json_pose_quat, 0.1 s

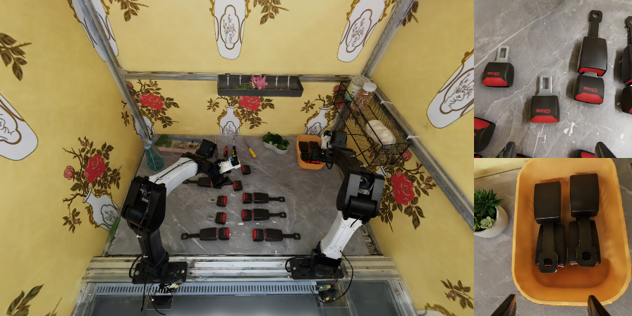R 495 -408 131, 64 3 -77, -15 -97 -16, 57. L 362 36 137, 13 -66 -74, -99 -16 -3, 63. Camera -137 26 899, 63 -3 -78, -3 -100 1
{"right": {"position": [0.495, -0.408, 0.131], "rotation": [0.050, -0.935, 0.101, -0.336], "gripper": 0.057}, "left": {"position": [0.362, 0.036, 0.137], "rotation": [0.223, 0.707, -0.609, 0.284], "gripper": 0.063}}

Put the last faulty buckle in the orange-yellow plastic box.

{"right": {"position": [0.489, -0.408, 0.135], "rotation": [0.051, -0.937, 0.098, -0.330], "gripper": 0.056}, "left": {"position": [0.362, 0.035, 0.138], "rotation": [0.224, 0.706, -0.609, 0.284]}}
